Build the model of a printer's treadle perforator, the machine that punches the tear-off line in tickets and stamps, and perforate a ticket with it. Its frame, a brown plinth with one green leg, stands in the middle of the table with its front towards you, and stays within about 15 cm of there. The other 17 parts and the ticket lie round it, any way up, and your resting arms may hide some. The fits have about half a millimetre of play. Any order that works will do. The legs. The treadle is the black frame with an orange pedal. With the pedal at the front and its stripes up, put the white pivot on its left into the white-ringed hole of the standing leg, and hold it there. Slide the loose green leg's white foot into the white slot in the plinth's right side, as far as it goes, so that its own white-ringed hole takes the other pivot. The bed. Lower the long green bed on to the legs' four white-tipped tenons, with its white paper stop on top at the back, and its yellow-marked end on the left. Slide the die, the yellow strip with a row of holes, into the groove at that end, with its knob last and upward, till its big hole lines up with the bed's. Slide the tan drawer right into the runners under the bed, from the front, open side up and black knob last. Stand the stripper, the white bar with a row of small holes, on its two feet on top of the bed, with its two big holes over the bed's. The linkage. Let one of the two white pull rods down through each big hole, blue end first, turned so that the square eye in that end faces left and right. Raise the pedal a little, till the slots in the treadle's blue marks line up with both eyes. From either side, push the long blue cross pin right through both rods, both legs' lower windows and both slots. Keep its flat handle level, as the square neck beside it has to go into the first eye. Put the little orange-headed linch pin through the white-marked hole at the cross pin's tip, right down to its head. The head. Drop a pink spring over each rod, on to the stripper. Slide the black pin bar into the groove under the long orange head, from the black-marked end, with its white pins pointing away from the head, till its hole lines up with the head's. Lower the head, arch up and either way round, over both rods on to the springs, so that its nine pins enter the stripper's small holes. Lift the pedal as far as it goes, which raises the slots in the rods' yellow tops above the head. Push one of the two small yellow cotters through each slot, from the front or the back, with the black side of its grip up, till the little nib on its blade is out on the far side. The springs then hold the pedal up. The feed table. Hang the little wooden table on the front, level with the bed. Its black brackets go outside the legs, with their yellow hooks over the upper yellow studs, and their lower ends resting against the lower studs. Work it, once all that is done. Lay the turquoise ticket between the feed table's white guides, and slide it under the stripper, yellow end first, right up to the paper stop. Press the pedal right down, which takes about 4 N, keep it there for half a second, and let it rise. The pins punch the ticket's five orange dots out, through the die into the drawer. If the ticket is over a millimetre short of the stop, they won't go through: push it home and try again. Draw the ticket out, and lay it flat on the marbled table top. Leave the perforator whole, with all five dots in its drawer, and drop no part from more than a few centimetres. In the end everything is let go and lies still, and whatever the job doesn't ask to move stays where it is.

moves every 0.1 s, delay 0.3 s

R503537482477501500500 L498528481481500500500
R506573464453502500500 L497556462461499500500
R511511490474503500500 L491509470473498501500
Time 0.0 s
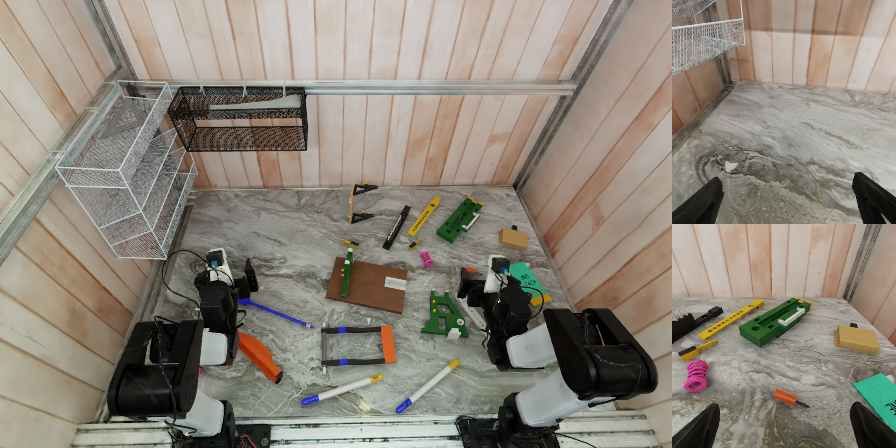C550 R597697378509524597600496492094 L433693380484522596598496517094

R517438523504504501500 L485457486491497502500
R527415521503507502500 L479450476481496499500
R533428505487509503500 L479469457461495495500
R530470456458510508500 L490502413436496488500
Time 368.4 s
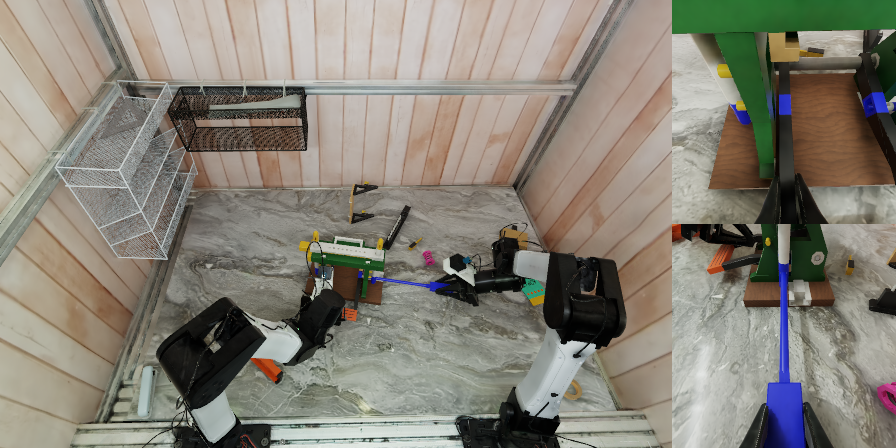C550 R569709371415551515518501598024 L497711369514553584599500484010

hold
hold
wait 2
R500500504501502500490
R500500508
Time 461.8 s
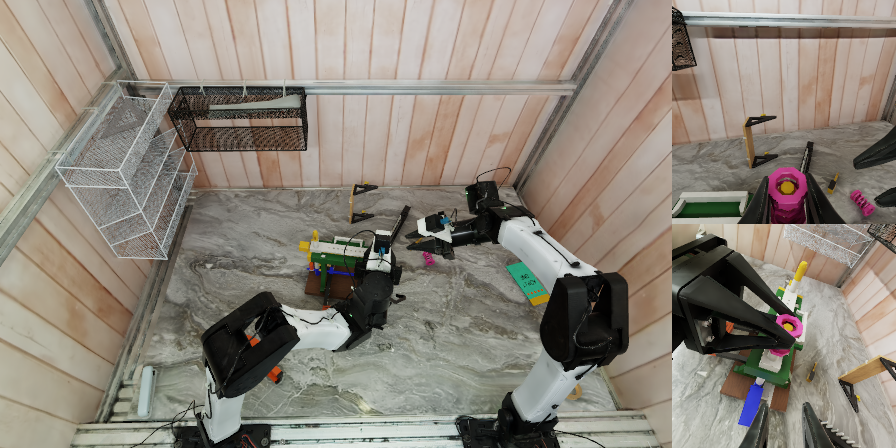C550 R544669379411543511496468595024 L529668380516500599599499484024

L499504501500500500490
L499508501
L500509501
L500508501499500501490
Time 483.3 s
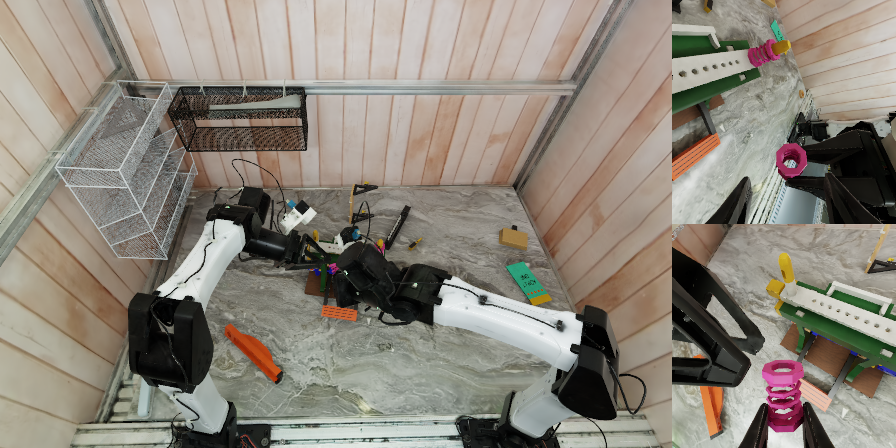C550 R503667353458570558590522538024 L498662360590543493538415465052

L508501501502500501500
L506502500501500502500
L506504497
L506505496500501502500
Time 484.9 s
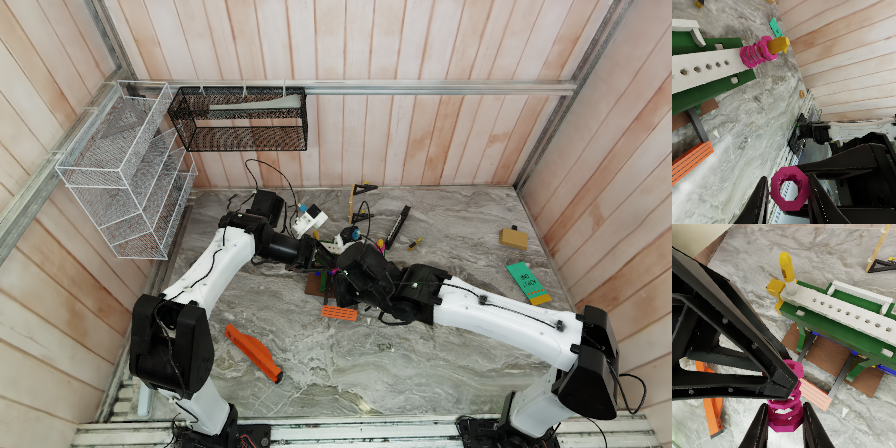C550 R503667353458570557590522538024 L503664359590544493538415464028

hold
L500499500500500500473
L500499500500500500473
L499500501500500500477
L499500501500500500477
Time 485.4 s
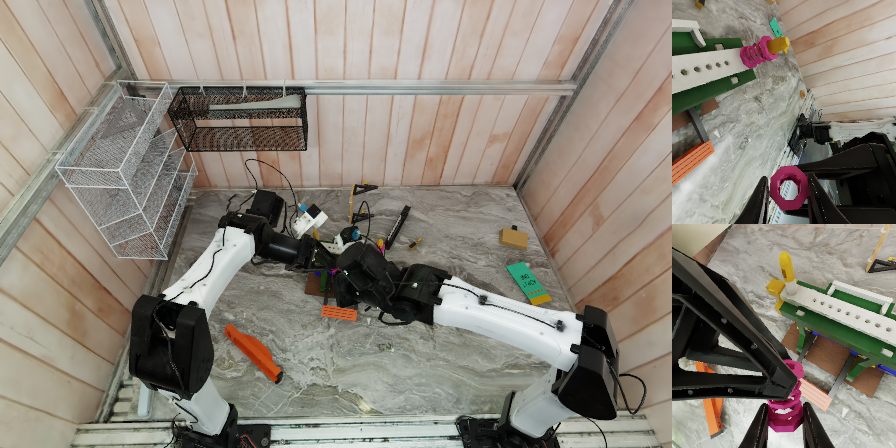C550 R503667353458570557590522538024 L503664359590544493538415464026

L500500501500500500477
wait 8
R500500500501500500515
R500500500501500500515
R500500500501500500514
hold
hold
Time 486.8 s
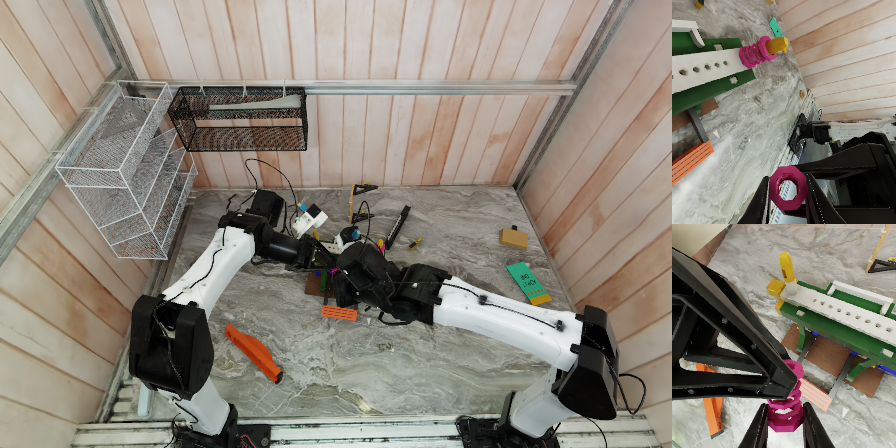C550 R503667353458570557590522538031 L503664359590544493538415464025

hold
hold
R502502500
R506495494
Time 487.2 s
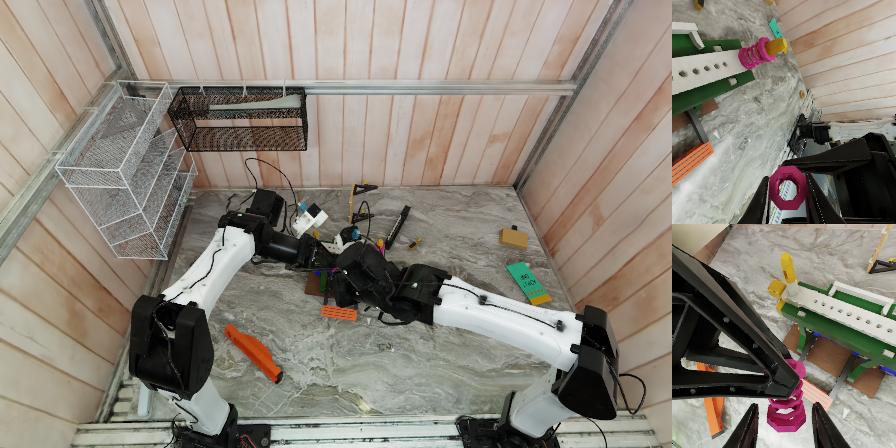C550 R502667353457570557589523539038 L503663359590544493538415463024

R511488488
R515481483
R520477480
R517484486
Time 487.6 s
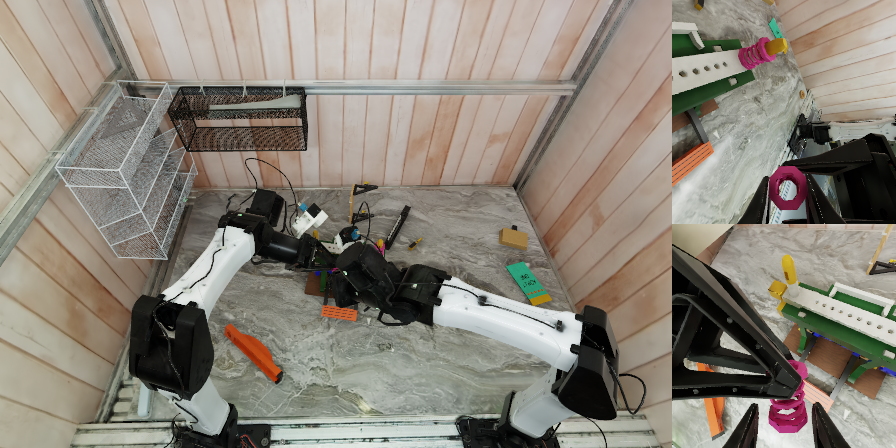C550 R502666353457569558589522539038 L503663359590544493538415463024

R512492492
R508499498498501498500
R506499499
R505498499
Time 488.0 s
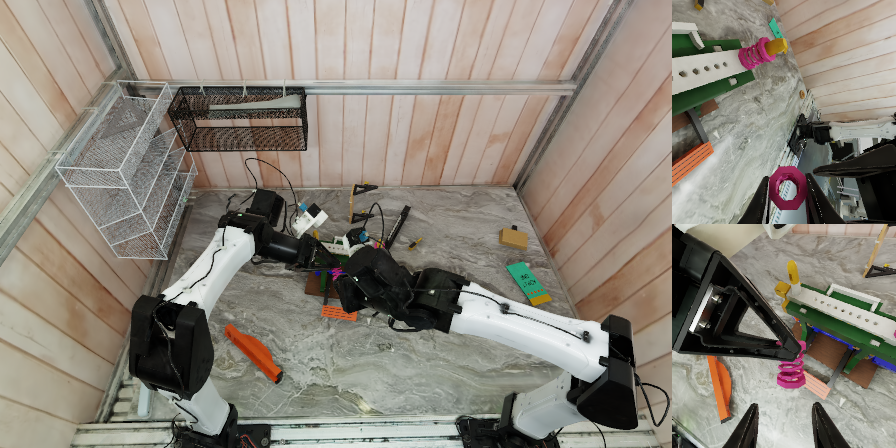C550 R505661348456568558589523540038 L503663359590544493538415463024

R504498499
R503497500
R502496500
R501497500
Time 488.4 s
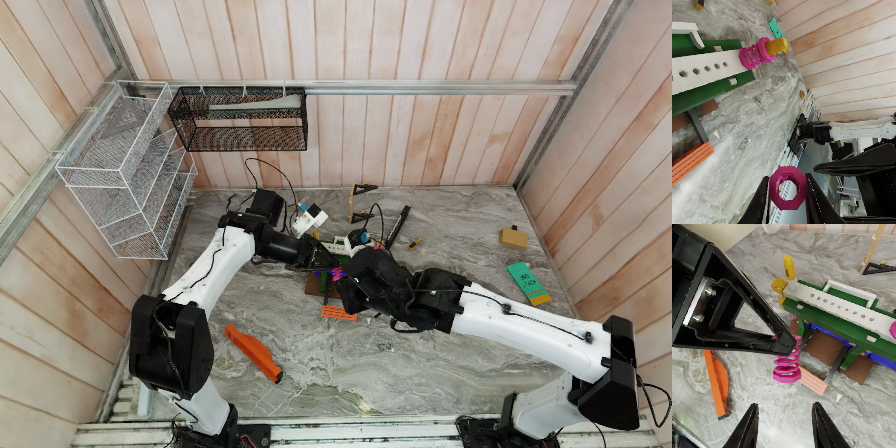C550 R506661347457570558589522540038 L503664359590544493538415464024

R500498500
hold
R500498500
hold
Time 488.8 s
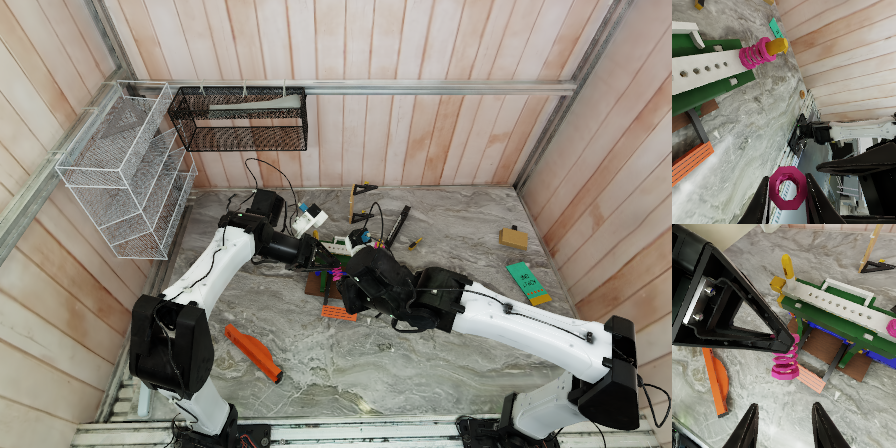C550 R507661347458570557589521539038 L503664359590544493538415464024

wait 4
R516510492494499493500 L494504513515499506490
R533520485489497485500 L488508527530499513490
R551522478484494479500 L484501536541498516490
R561521473482491476500 L482490541546498517490
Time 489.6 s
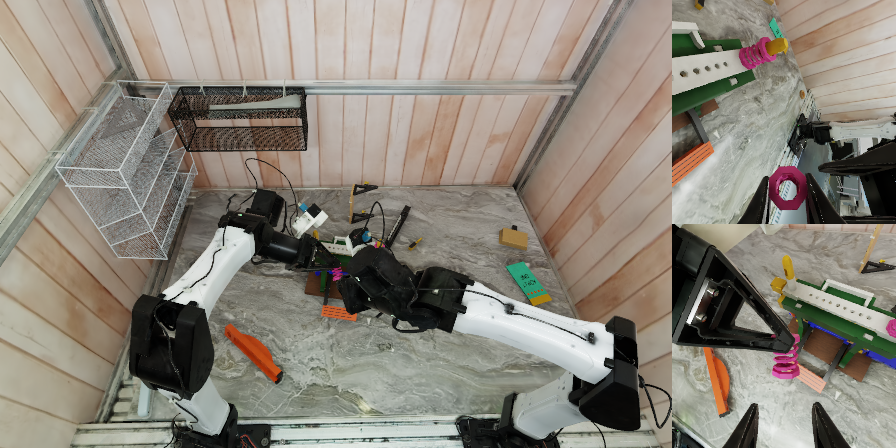C550 R507660347458570557589522540038 L503664359590544493539416463025

R570513476482492478500 L482475539545497514490
R576508479483493480500 L483462537544497511490
R578504486486497484500 L484456535541496509490
R575502489488499488500 L485455534539496508490
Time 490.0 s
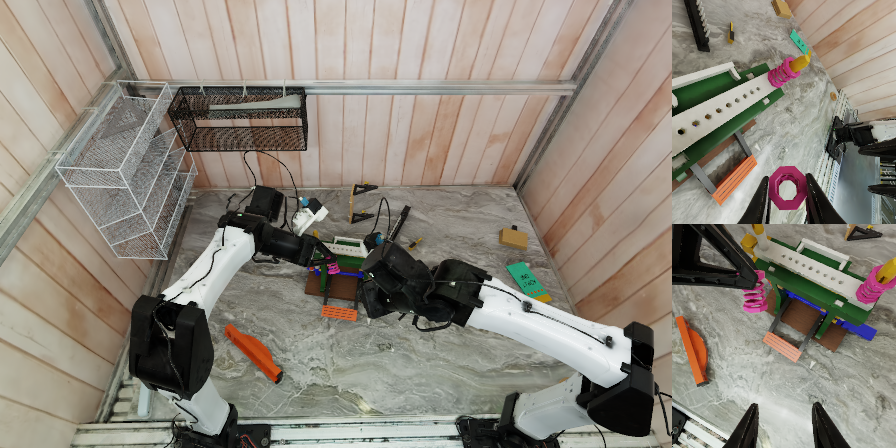C550 R520664342467583546591514540038 L500667367583555507547435440025

R572503491490501491500 L485460532536496508490
R570506493490503492500 L485463531534495508490
R573513491490507492500 L485467529532495509490
R575519487489510491500 L484470527531495509490
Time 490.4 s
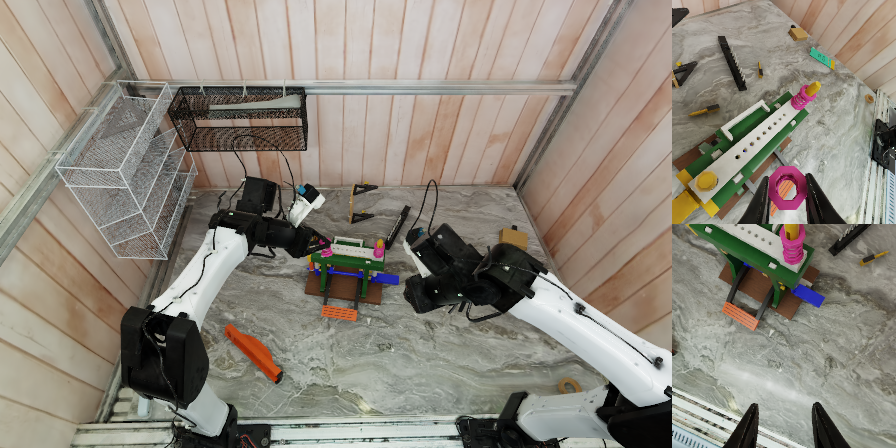C550 R544661341477589538593509536038 L497662375578557525552461424025

R578523483489515492500 L485478522526495508490
R579522481490519493500 L485487519522495507490
R577521481494523494500 L489489513516495505490
R574519483496524494500 L491486510513496503490
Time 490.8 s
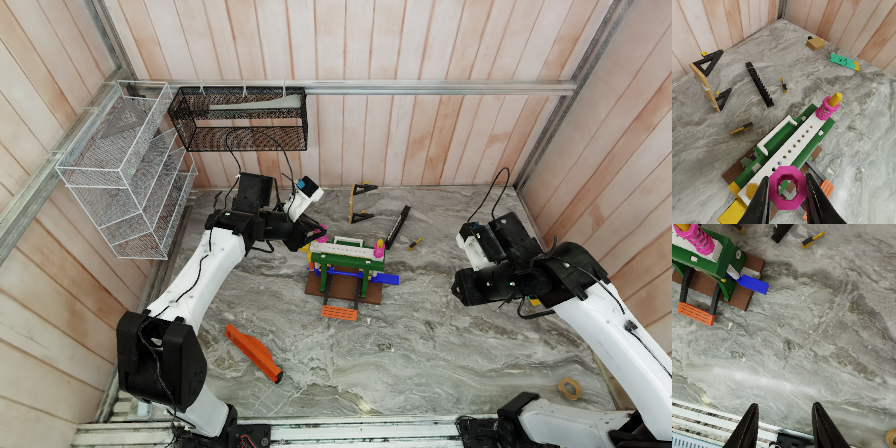C550 R569659342486591539598507520038 L494659381574556538555483418025

R563515487499522495500 L491484510512495502490
R554511492501519495500 L491484511511495502490
R539508497503513496500 L491484511510495502490
R530506502504510497500 L491484511510495502490
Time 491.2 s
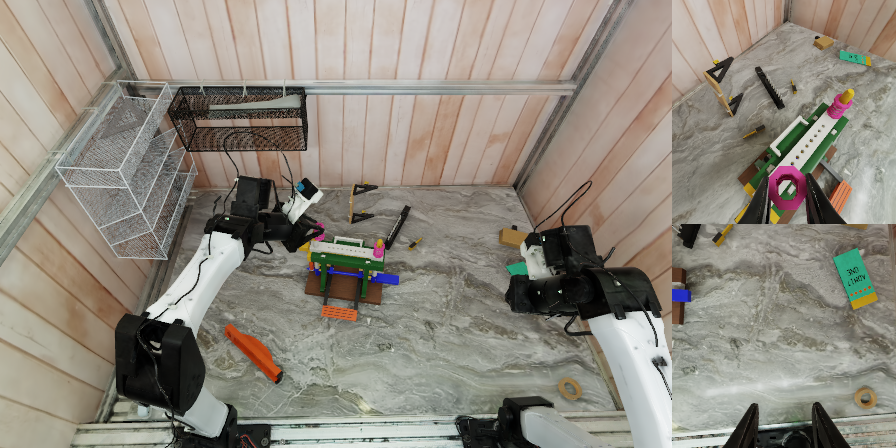C550 R596661337504591541599502486038 L493660383572555542555491417025

R517506504502504498500 L492484510510495502490
R507508505 L493486509509495502490
R501510505498498500500 L496491506505497500490
R500511504497498501500 L501499499
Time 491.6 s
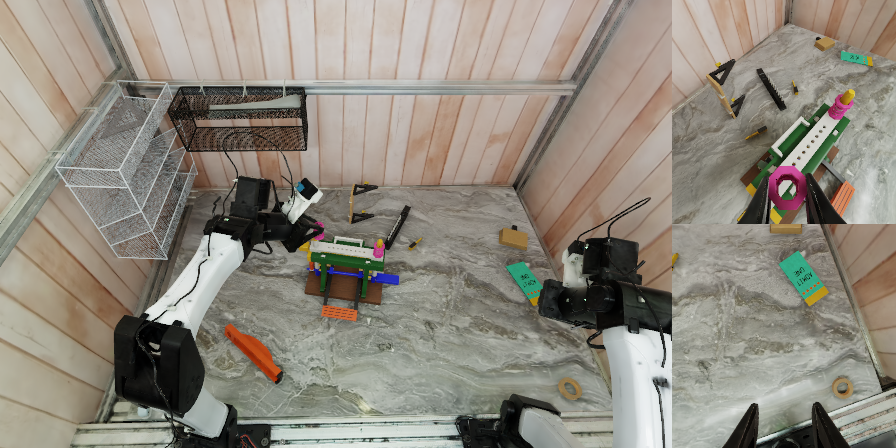C550 R610661335516588545594499467038 L493659383571554545556494417025

R499511503497498501500 L504503495497502498490
R499511503496498501500 L504504494496502499490
R499509502497498501500 L504503495496502499490
R500505502 L504502495497502499490
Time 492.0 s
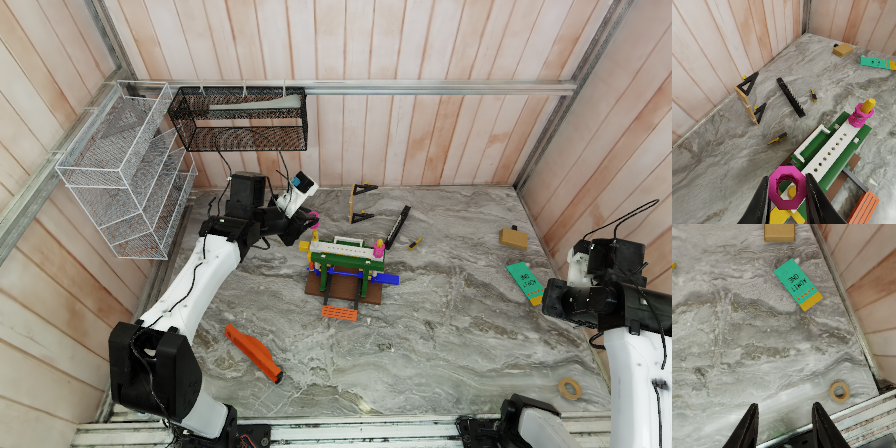C550 R611661335518587546594499466038 L490655387568551553560503420025

R500503501 L504502495497502499490
R500502501 L503502496497502499490
L503501497497502499490
L502501498
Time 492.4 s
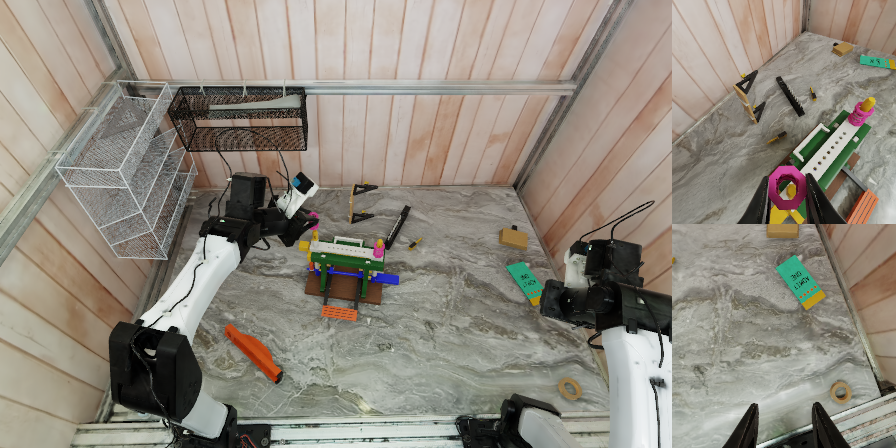C550 R611662336516588545595499468038 L490655387568551553560503420025

hold
L501498502
L501498502
L500498503
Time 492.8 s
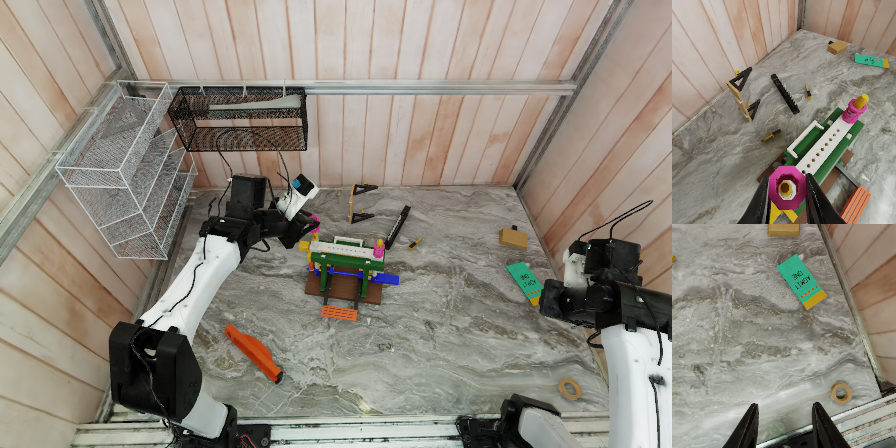C550 R611663336516588545595499468038 L491656385569552550559500419025

L500500502
L500502502
L500502501
L500502501
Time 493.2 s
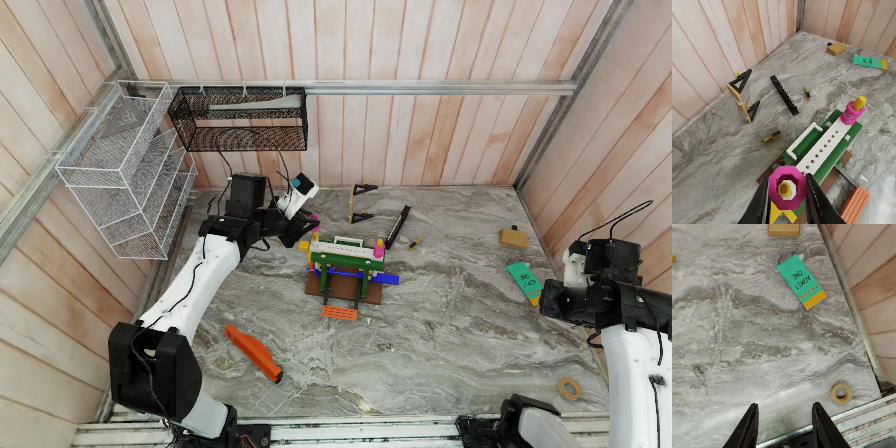C550 R611663336516588545595499468038 L491655385569552550559500419025

hold
hold
hold
L500500501
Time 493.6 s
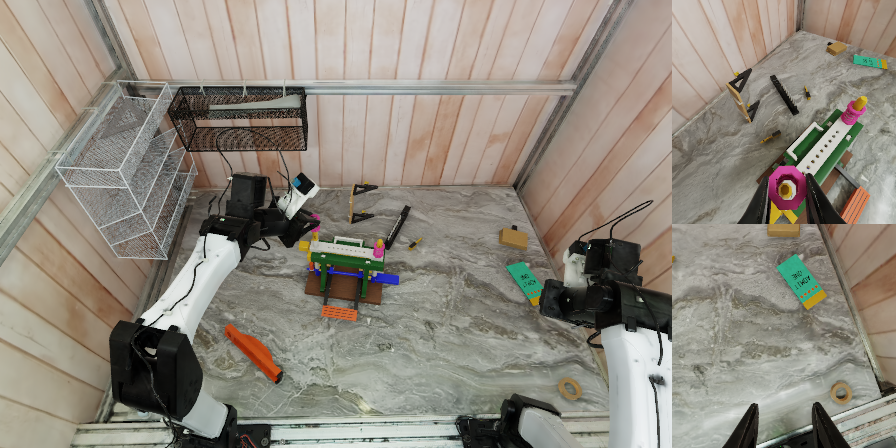C550 R611663336516588545595499468038 L491656385569552550559500419025

L500501502
L500505502
L500509502
L500510501
L500512501
L500514500
L500512501
L500512501
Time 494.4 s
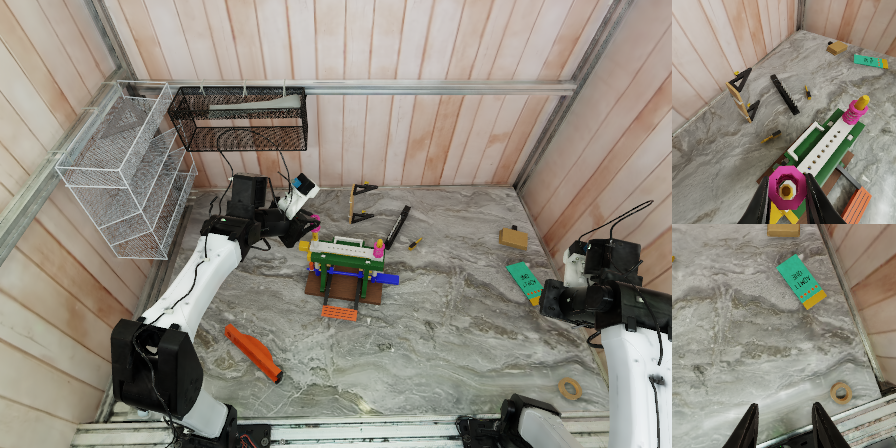C550 R611663336516588545595499468038 L491657386569552550559500419025

L500512501
L500513501
L500513500
L500510500
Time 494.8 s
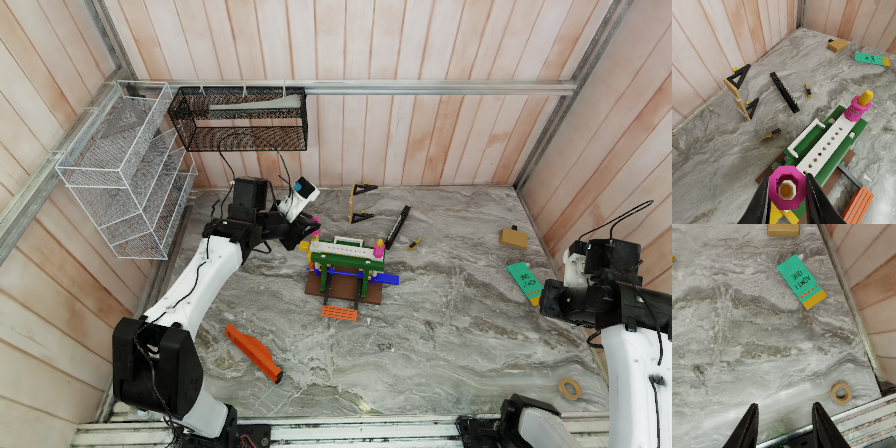C550 R611663336516588545595499468038 L491659386569552550559499419025

L500508500
L500506500
L500506500
L500505500
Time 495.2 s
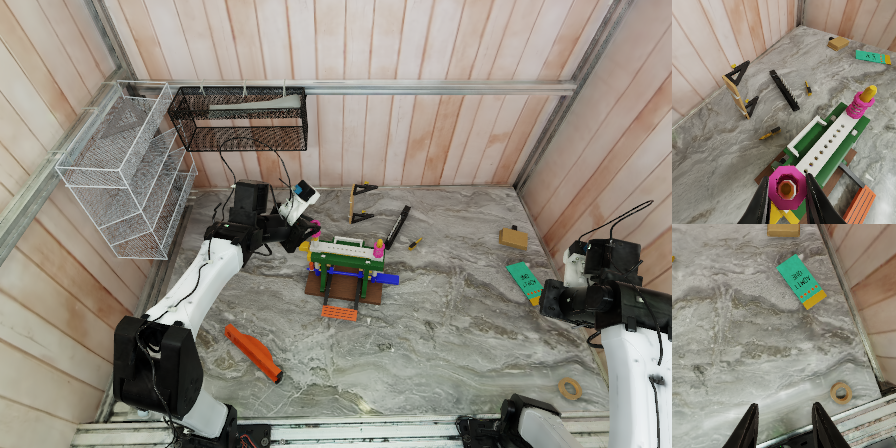C550 R611663336516588545595499468038 L491661386569552550559499419025

L500502500
hold
hold
hold
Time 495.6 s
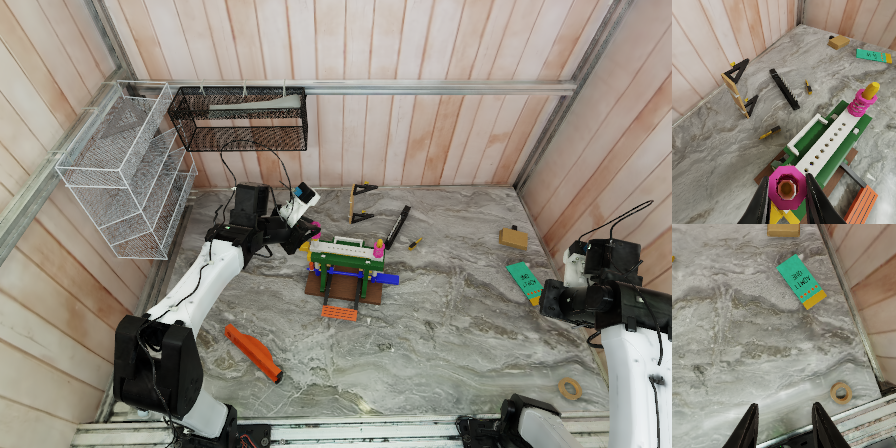C550 R611663336516588545595499468038 L491663386569552550559500419025

hold
L501502501502500499490
L503503502504501499490
L502507502504501499490
L502508502504500499490
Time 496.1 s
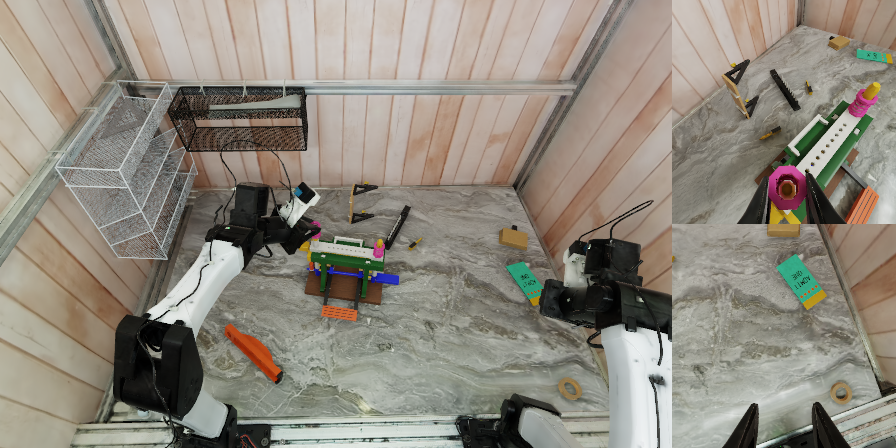C550 R611663336516588545595499468038 L491663386569552550559500419025

L501509502503500499490
L501509502
L500506502
L501503502
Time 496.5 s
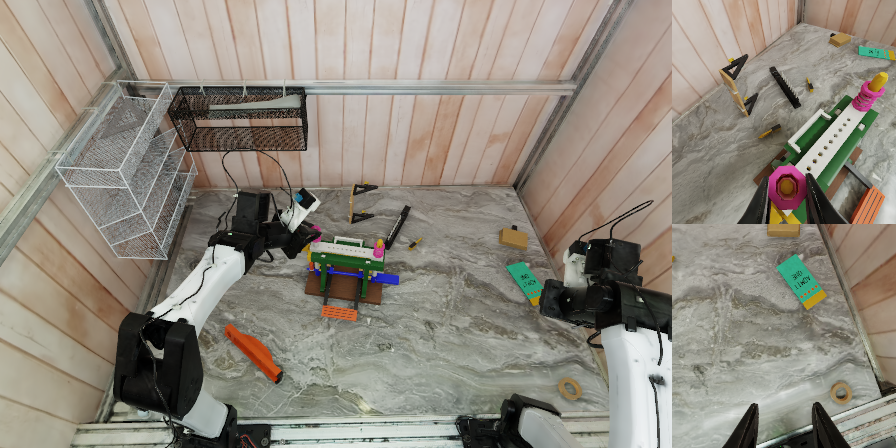C550 R611663336516588545595499468038 L491667386569551550559500419025

L501503501500500500490
L501504501
L500506500
L499509500498500501490
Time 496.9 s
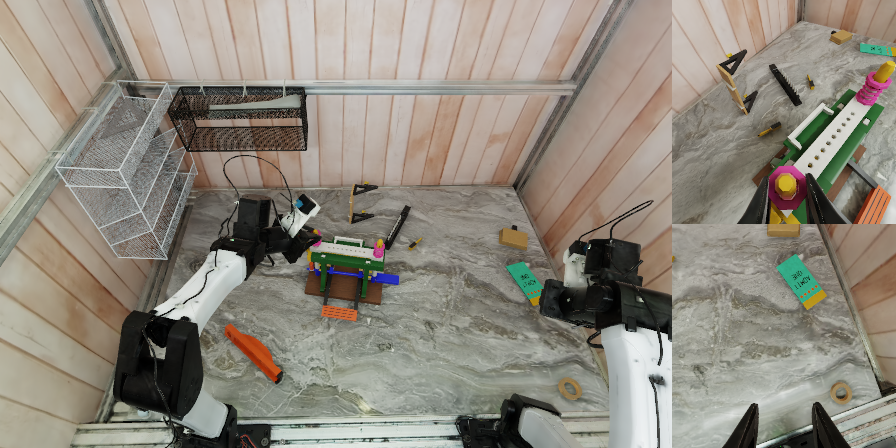C550 R611663336516588545595499468038 L491670386570551551559501419025

L499509499
L500506500
L500505499
L500504500
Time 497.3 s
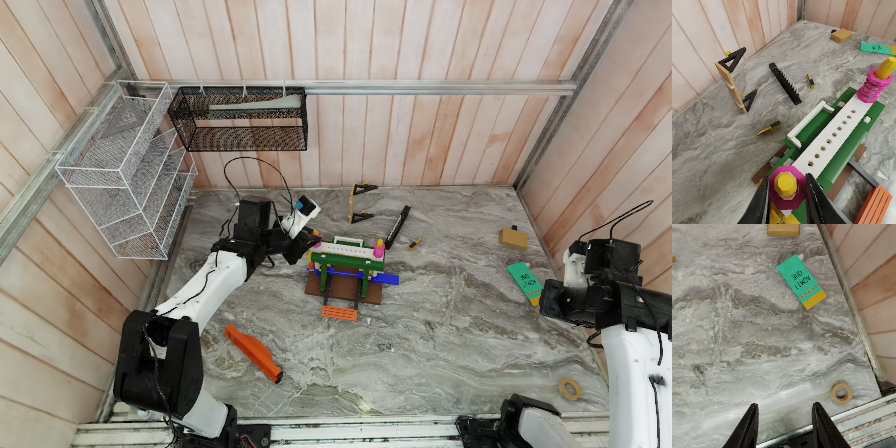C550 R611663336516588545595499468038 L491672385570551551559501419025

L499503500
L499503500
L500503500
L500503500
L500502500
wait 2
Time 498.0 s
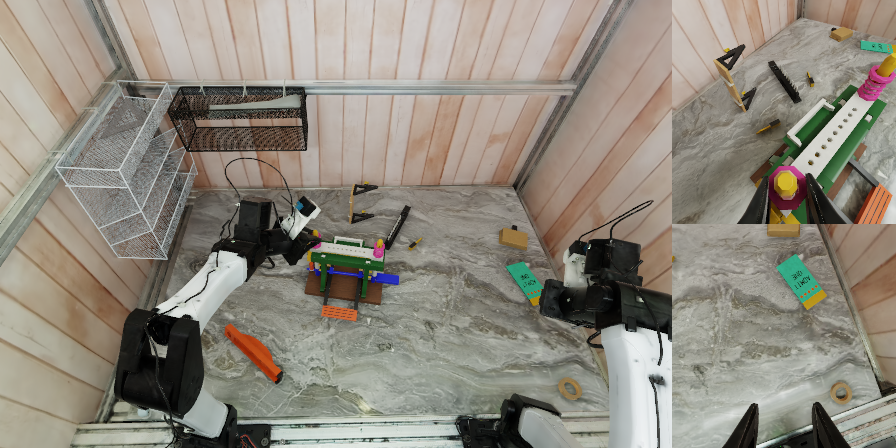C550 R611663336516588545595499468038 L491672385569551550559500419025

hold
R500496513500508503500 L499501500500500500514
R501492527500515506500 L499501499500500500514
R496487552500515506500 L500501499499500500513
R492482568501513503500 L500502498
R484484576503510500500 L493497494
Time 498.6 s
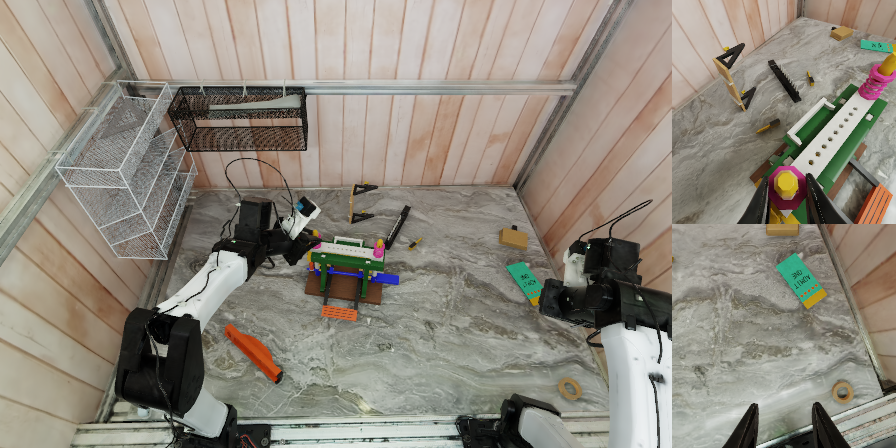C550 R611663337515589544594501465038 L491673385569552550559500419031

R480487578504509498500 L485492490
R473491574506509497500 L482488486
R468496573506508496500 L479481483
R461503568506508496500 L487481485
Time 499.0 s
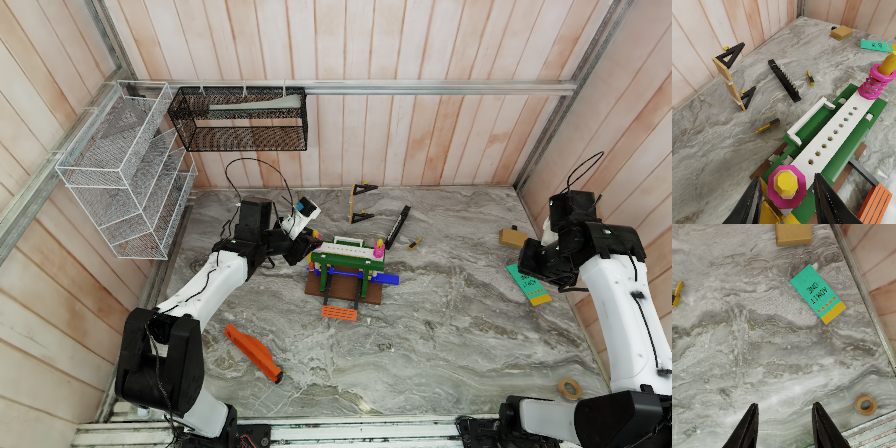C550 R606663358514592536591503459038 L491673385569552550559500419038

R458507565506507496500 L494486488
R454512559507507496500 L499492491
R452515556507507496500 L500494494
R449519550508507496500 L499493495
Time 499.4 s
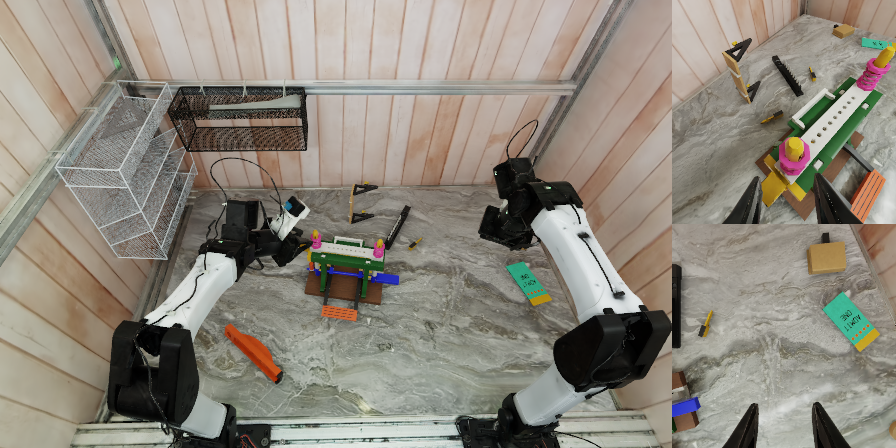C550 R593665381516592535590500457038 L485670383568553550560499420038

R447522548508507496500 L499493495
R447528542508506496495 L499493496
R446530539509506496495 L499493497
R448536534509505496500 L500496498
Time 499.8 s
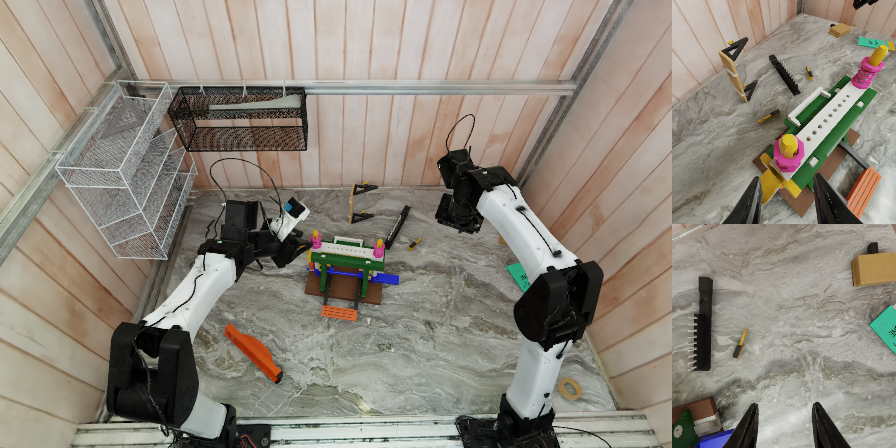C550 R575674398520591537590498456038 L485670382569553549559499419038

R449538532509505496500
R457537529509505497500
R466534526509505497500
R478525520508505498500
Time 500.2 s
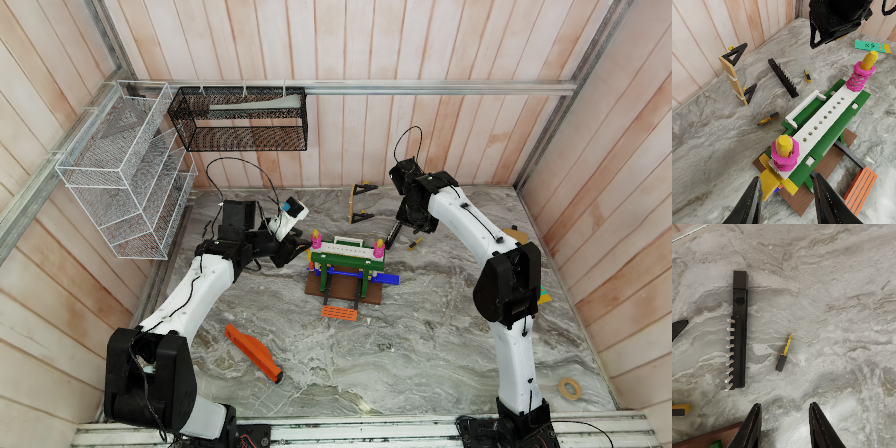C550 R556689408523589539589497455034 L485668381570552549558499419038

R486518518508505498500
R492505514508504499500
R496497511507503499500
R497493508506502498500
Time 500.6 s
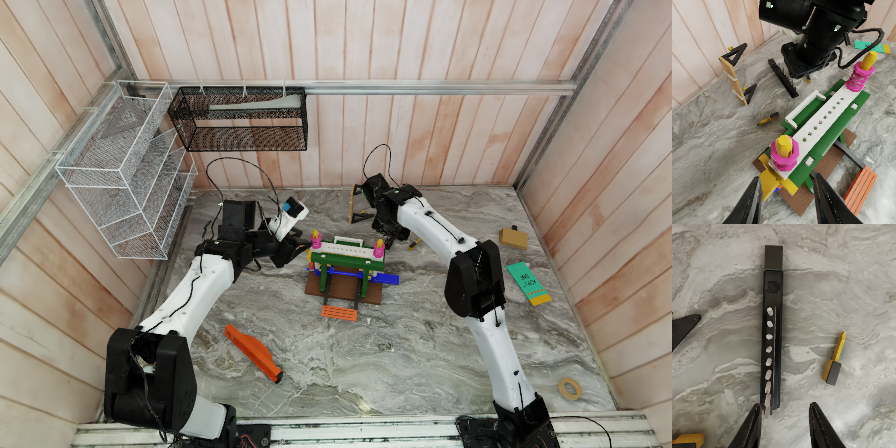C550 R545703414525588540589496454034 L485668381570552549558499419038

R498493506505502498500
R498493505505502498500
R498495504504502498500
R498496503503501498500
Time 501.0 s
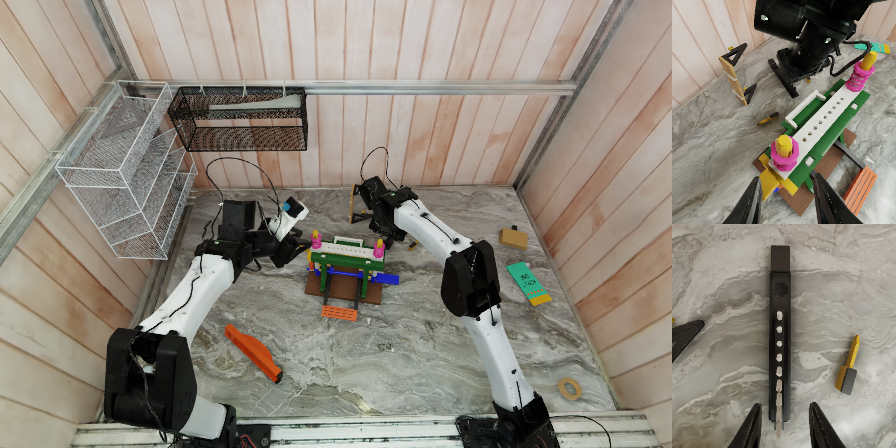C550 R544705416525587542588498452034 L485668381570552549558499419038

R499497503
hold
R502501500
R502501499
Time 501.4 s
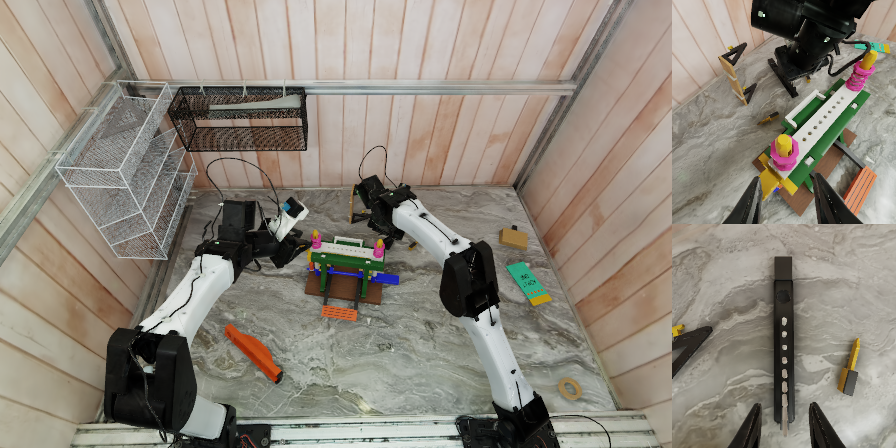C550 R544703417527585545587499451034 L485668381570552549558499419038

R501501499
R501501499
R501501499
R501501499
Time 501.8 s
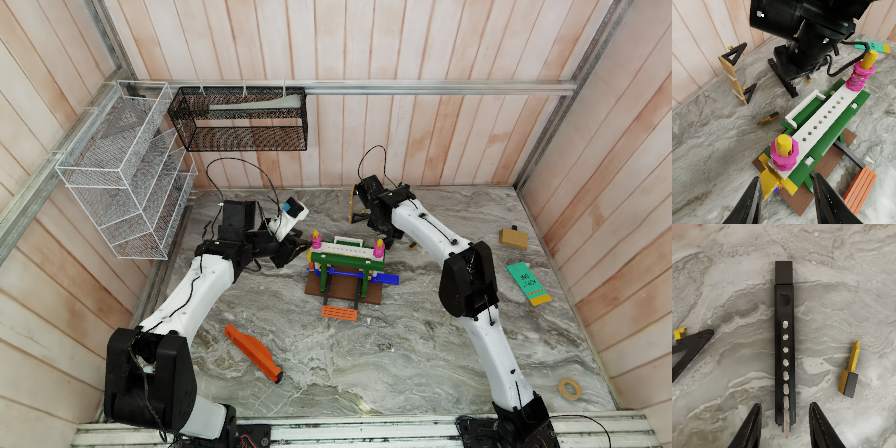C550 R544703417527585546587498451034 L485668381570552549558499419038

R501501499
R501501499
hold
R502508505500499501500
R503514510501499502500
R502518513502498502500
R503520512
R503519510
R501515509
R499510507
R499510505499499502500
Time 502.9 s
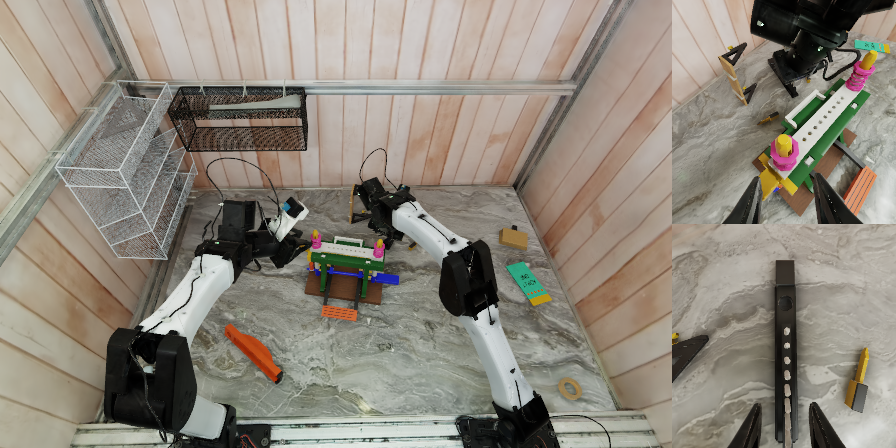C550 R545707419527584547587499451034 L485668381570552549558499419038

R501511504
R502512504
R502509504499499502500
R500505504
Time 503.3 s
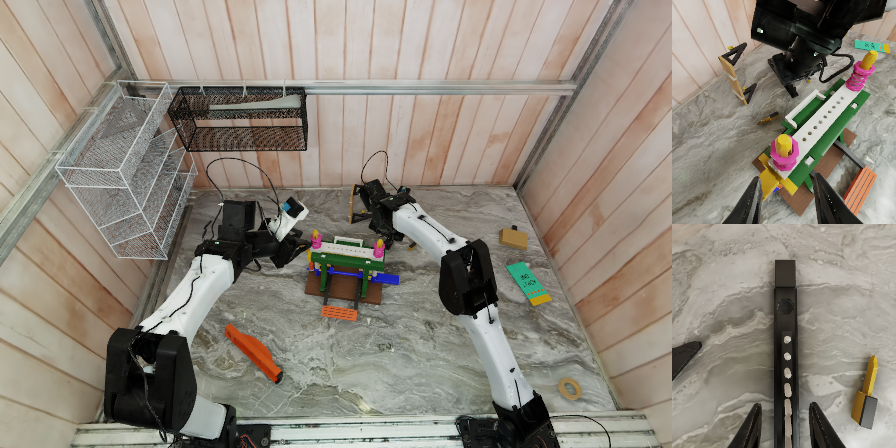C550 R545710421528584547587499451034 L485668381570552549558499419038

R499505502
R498505502
R497504502
R497504502
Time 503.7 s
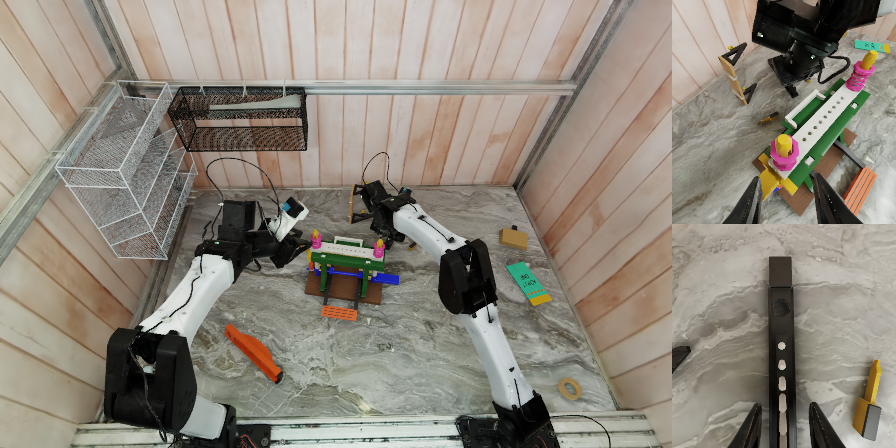C550 R547712421528584546587498450034 L485668381570552549558499419038

R497504502
R498503502
R499502501
R500502500
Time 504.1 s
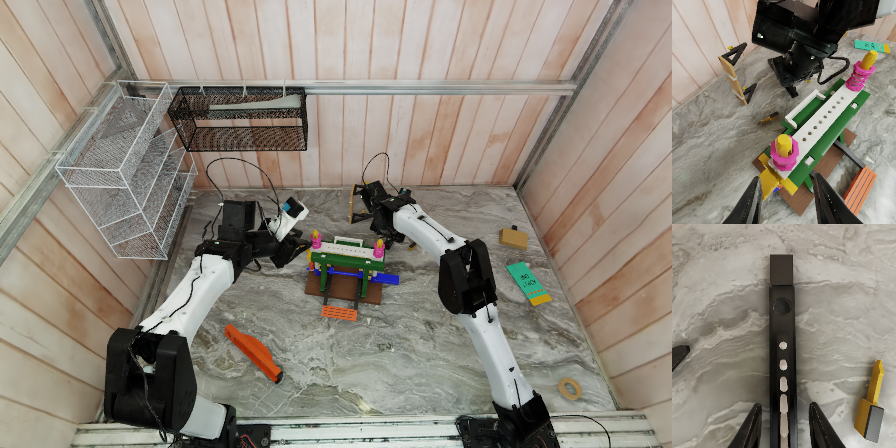C550 R546712421527585546587498451034 L485668381570552549558499419038

R501502499
R501502499
hold
hold
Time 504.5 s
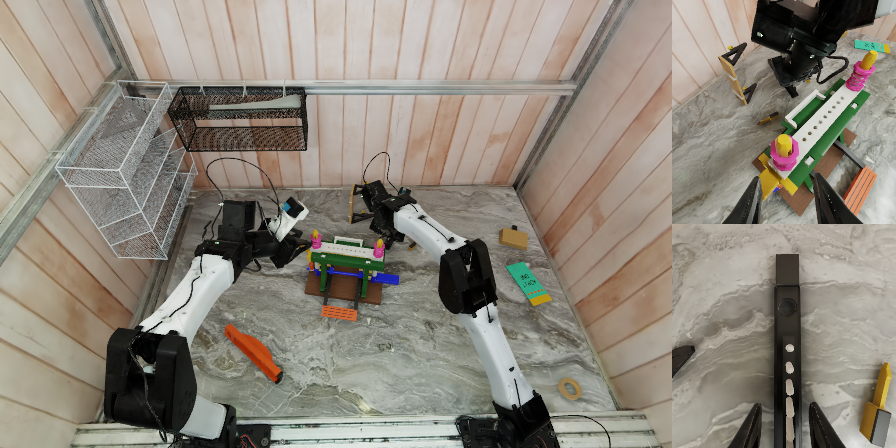C550 R546713422526585546587500452034 L485668381570552549558499419038

R500499500500500500476
R500499500500500500476
R500499500500500500488
hold
